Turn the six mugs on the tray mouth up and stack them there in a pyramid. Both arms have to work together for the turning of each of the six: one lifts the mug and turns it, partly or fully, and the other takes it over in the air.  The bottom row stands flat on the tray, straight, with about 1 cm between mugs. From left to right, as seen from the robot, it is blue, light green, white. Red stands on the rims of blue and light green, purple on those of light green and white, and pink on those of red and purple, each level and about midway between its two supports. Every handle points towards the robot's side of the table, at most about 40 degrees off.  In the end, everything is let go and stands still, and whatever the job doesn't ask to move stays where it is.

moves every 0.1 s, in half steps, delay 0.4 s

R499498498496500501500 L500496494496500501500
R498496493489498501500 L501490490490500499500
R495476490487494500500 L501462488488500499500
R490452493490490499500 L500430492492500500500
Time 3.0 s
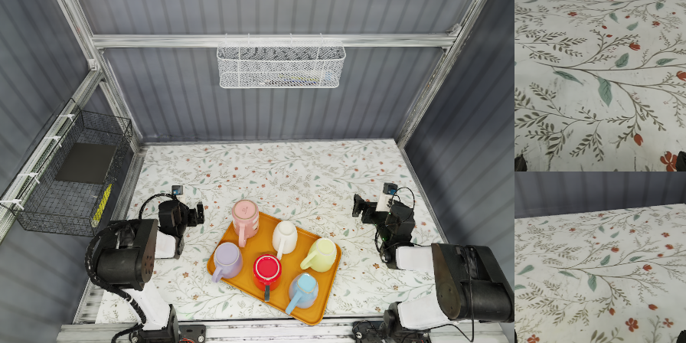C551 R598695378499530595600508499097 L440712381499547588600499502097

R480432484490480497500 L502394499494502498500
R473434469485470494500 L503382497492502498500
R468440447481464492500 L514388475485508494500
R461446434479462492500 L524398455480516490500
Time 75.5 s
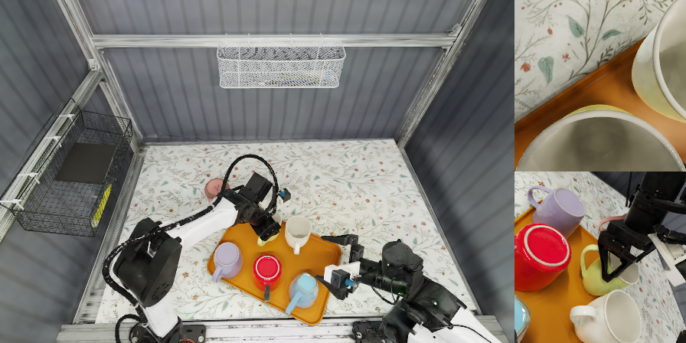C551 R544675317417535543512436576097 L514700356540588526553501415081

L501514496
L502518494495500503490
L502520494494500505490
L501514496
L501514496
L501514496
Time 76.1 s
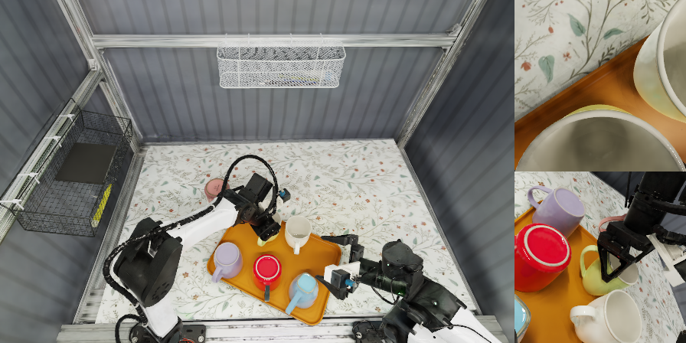C551 R544675317417535543512436576097 L514701356540588526554501416081

L501514496
L501514496497502503517
L499514496497502503517
L498514493497502503515
L495506494
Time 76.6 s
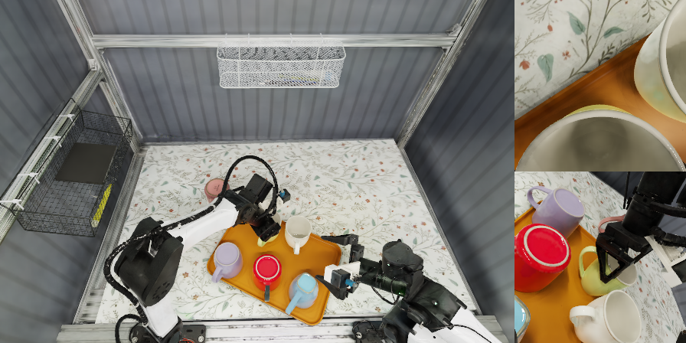C551 R544675317417535543512436575097 L514701356539588526554501416081

L495498496
L495498496
R504510495491502495500 L492492493
R505518491483502493500 L488486490498500501500
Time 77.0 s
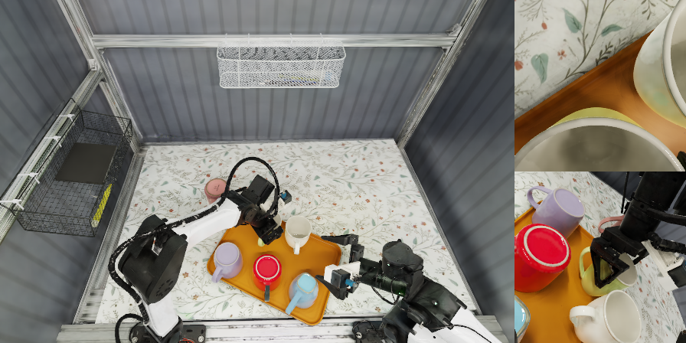C551 R544675317417535543512436575097 L514704356539589525553500415097

R506524487473502486500 L485478487
R509532484466502480500 L483468487
R511534478459502476500 L482454489
R514536475454504472500 L482446489
R515536471453504470500 L482442491
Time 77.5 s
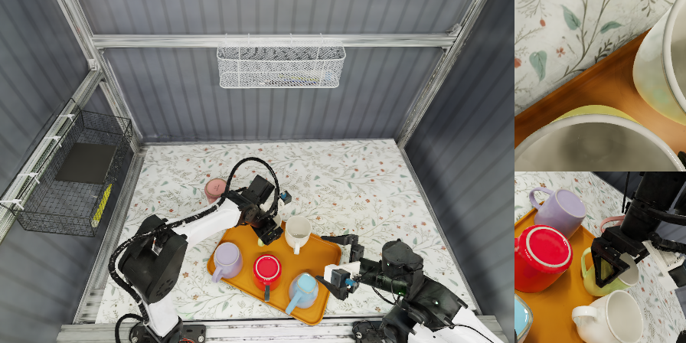C551 R544674317417537542512438577097 L514704355538590523553500415097

R517538472451504467500 L483444493
R522540469452506465500 L483444495
R524542467452506463500 L483444493
R525542464454506464500 L482444491
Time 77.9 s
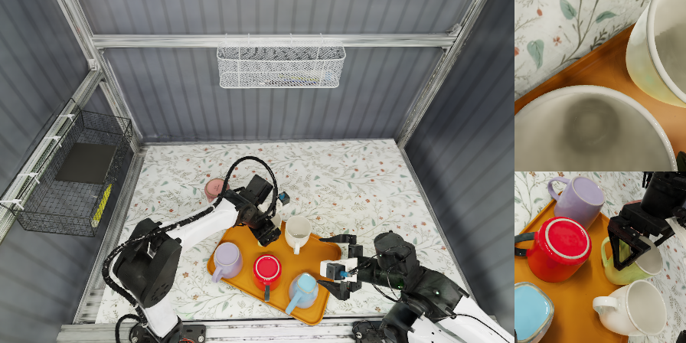C551 R544676315421550537508449586097 L512702353537590522553499415097

R525544464454506464500 L482442491
R523536469467504472500 L488452492
R520534473472504475500 L490456493
R520530475476504476500 L490460493
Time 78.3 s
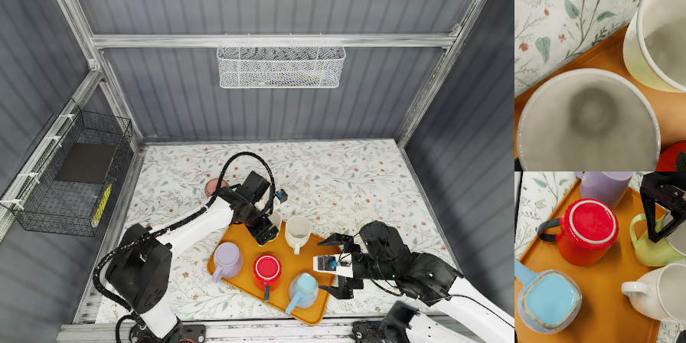C551 R544679313432569523503471596097 L510696351536590522553499415097

R517526476479504479500 L490460493
R514522481480502482500 L491456495504500495500
R512524481482502482500 L491454495504500493500
R511520482484502485500 L492458498504500493500
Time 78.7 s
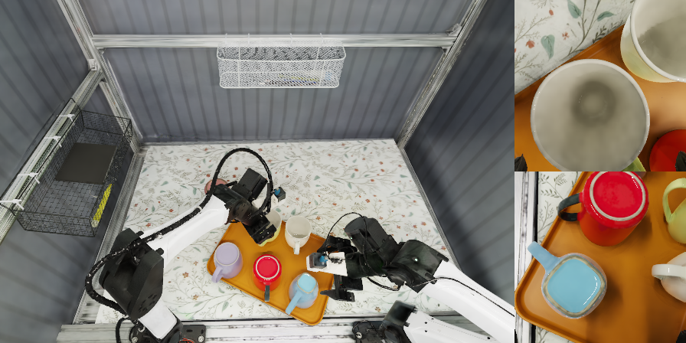C551 R545684310443581512502487599097 L508692350536590523553500415097

R509520484486500485500 L494460498504500493500
R508520486487500488500 L496460501504500493500
R508516488491500489500 L498464499504500493500
R510512486492500491500 L498466501504500493500
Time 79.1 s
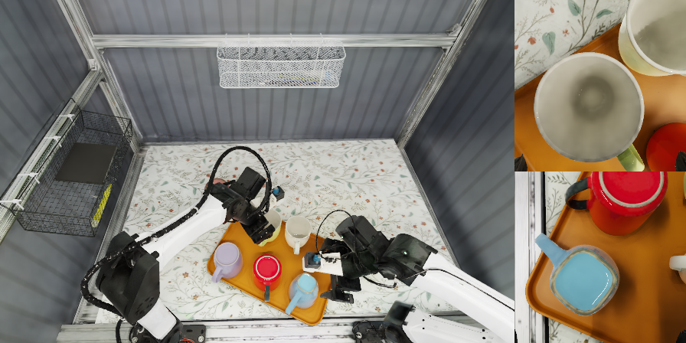C551 R545686309450586506502495600097 L507690349536591523554500416097

R512506489495500494500 L498470499504500493500
R512506489495500496500 L500472500504502495500
R512506489495498494500 L499472502504500495500
R512506489495498494500 L499472502504500495500
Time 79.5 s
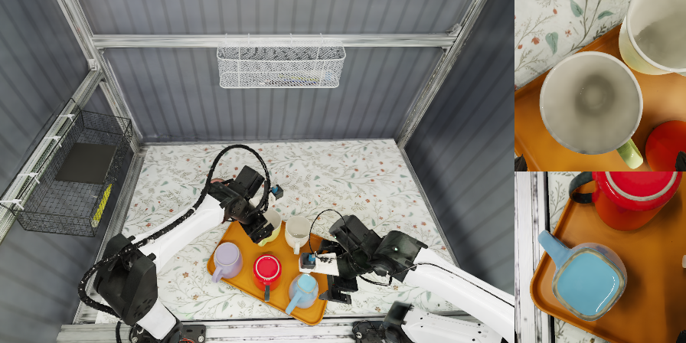C551 R545688308453588503503498600097 L506688349536590523554500416097

R512506489495498496500 L499476502504500495500
R509504492 L500484500
R506502495 L501494498
R501502496
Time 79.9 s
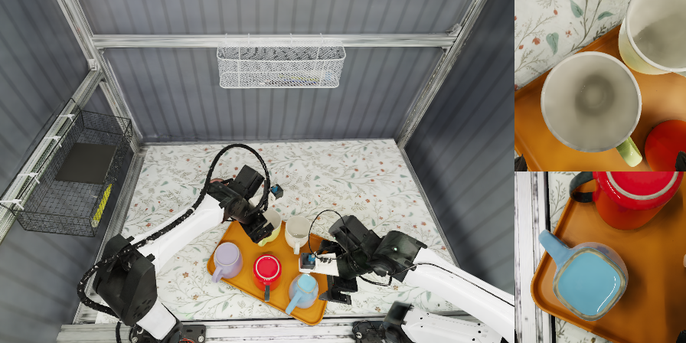C551 R545689308454589502503499600097 L506687349537590523554500416097

hold
hold
hold
R486510504503500505500
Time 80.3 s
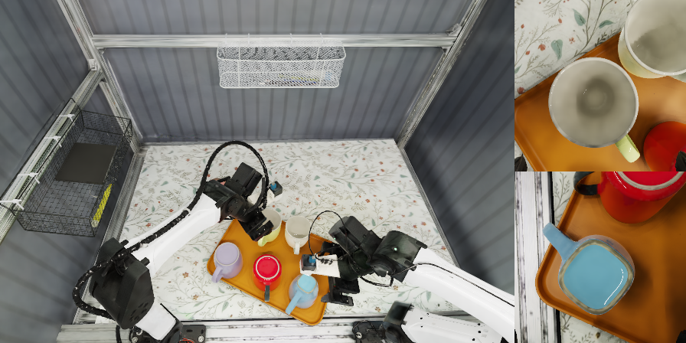C551 R546689307456590501503501600097 L506684349538589525554500416097

R472522511504504507500
R461544512504504507500
R455564510503504505500
R458570509
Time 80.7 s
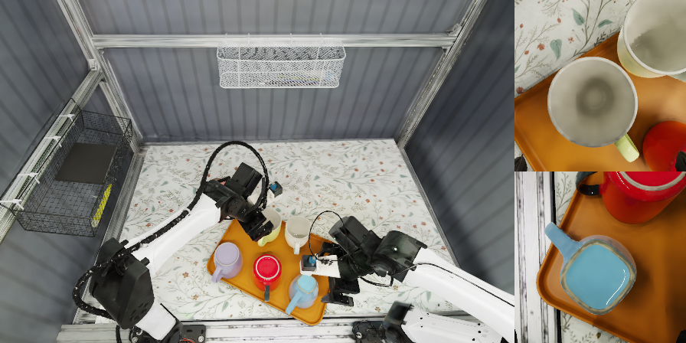C551 R546689307455590500502501600097 L506684349538589525554500416097

R459566511504506501500
R467552513504506501500
R471544514504508501500
R482536511504508499500
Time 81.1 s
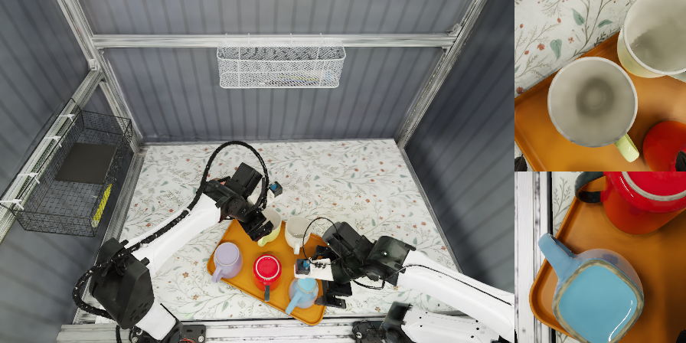C551 R542696306454589499500501600097 L506684349538589525554500416097

R490532505502506499500
R496522505503506497500
R498518506501506496500
R500514506501506496500
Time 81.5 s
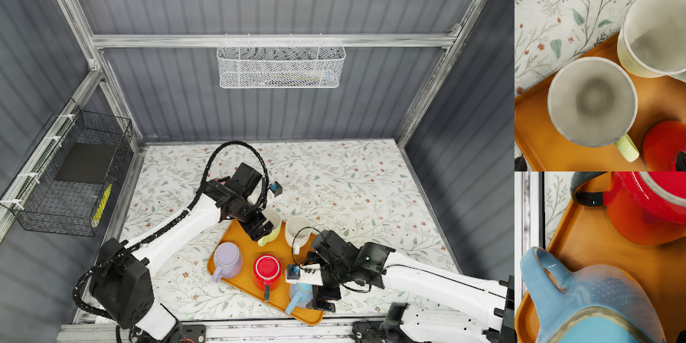C551 R538704306454589499500502600097 L506684349538589525554500416097

R500514506501504496500
R501512504503504497460
R501512504503504497460
R503510503501504496460
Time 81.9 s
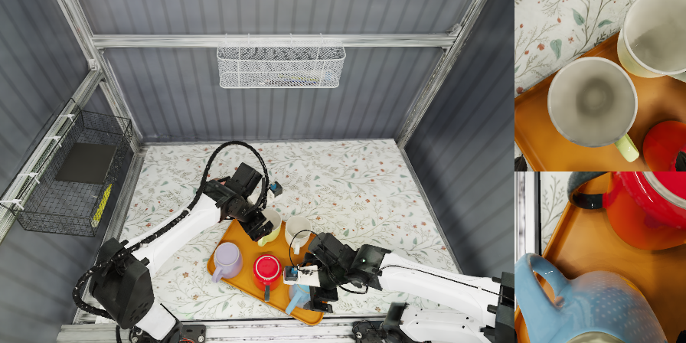C551 R537706306454589499500501600097 L506684349538589525554500416097

R503510503501504498460
R503510503501504498460
R503510503501502498460
R500488500500500500490 L498494491493498494500
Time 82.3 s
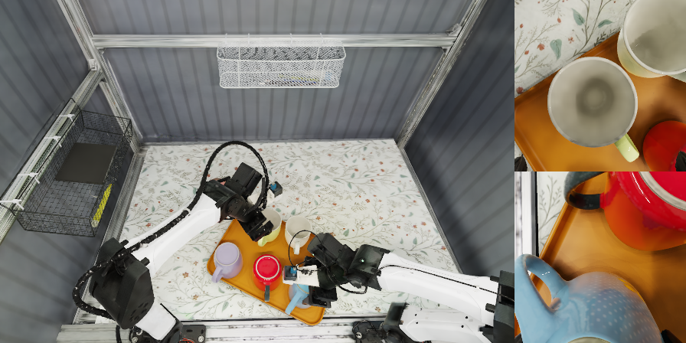C551 R536706307454589500501501600074 L506684349538589525554500416097

R496464499499500502490 L498484485488496490500
R494430498500498506490 L495466476480490482500
R492396500501498511490 L493448467476486476500
R480368503503500532490 L490428462470480468500
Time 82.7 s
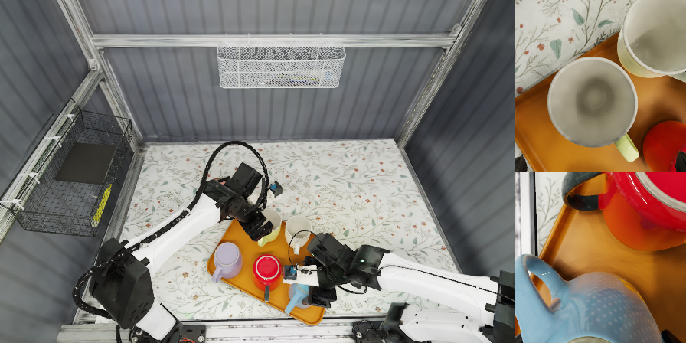C551 R536706307454589500502501600074 L506684349539589525554500416097

R475356507504500549490 L488414455467478463500
R479362502502500559490 L488410455466476461500
R482366505501500563490 L487414450464476460500
R478364504501498567490 L489418451462478460500
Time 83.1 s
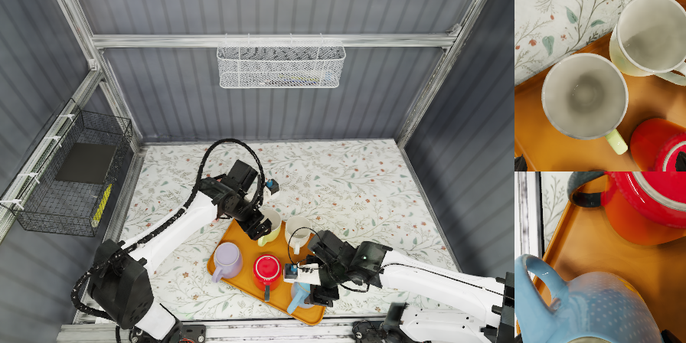C551 R537701307455589500502501600074 L505681347544588519557489418097

R476358505504496572490 L489420451462478460500
R472358509505496574490 L491418454462478460500
R472360511507496575490 L491418452462478460500
R471366513508496573490 L491416454462478460500
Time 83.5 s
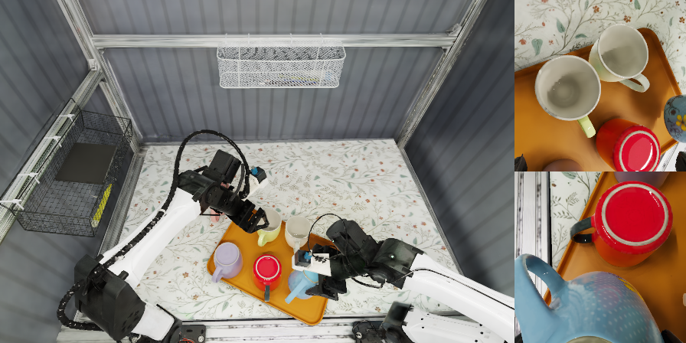C551 R537686309437578504507501600074 L503669344557581514563468429097

R474366511510494572490 L491416454460478459500
R473362515514496573490 L490418455460478457500
R475358516518496574490 L492418456460480457500
R477356516521498573490 L491420458462480458500
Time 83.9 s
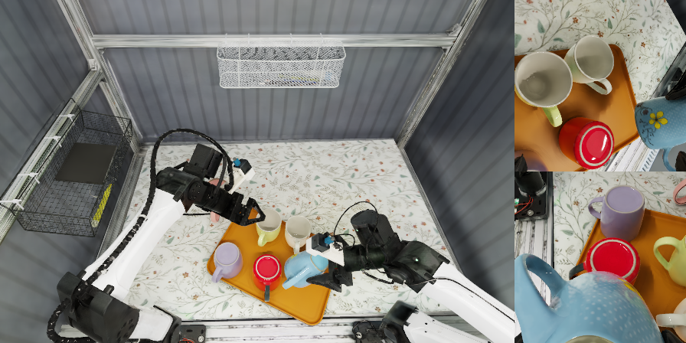C551 R536674311421560508512503599074 L500659340568572511563449441097

R478352517521498573490 L493420458462480458500
R480352517523500571490 L492420462462480458500
R482354518524502569490 L494422465462480458500
R484358518522502567490 L494426469462480458500
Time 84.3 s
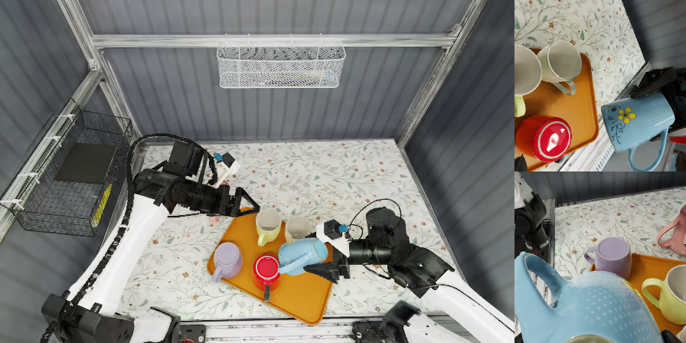C551 R533663316407535512516508598074 L498647336581558510557428461097

R486360521522504567490 L493432473462480458500
R486360521522506567490 L495438476462480458500
R488356521522508569490 L495438480464480458500
R486354525520510568490 L498442485466482459500
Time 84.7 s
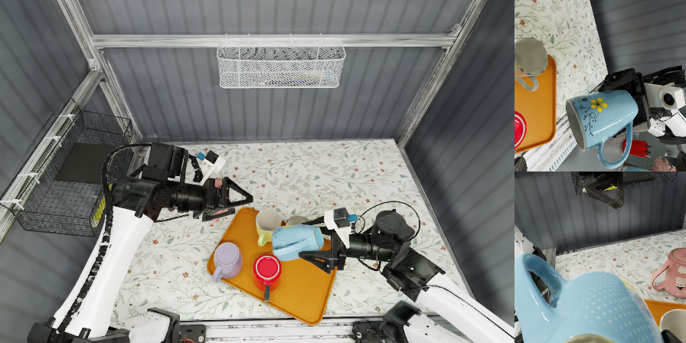C551 R529654320402510517518513598074 L495635332589544513546413480097

R487352530519512570490 L499442489470482460500
R487358532517514563490 L500454494473484465500
R490360528518512559490 L501462498476486468500
R500358521520512552490 L502470501482488476500
